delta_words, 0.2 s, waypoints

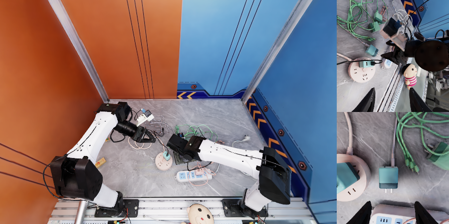R 77 706 277, -5 96 27, 98 -1 21, 62. L -83 555 304, 81 58 -13, 41 -71 -57, 49. Camera 793, 0 76 65, 100 0 0

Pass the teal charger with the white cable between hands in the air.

R left 9 down 26 away 3 tipaway 1 open 1 L open 1
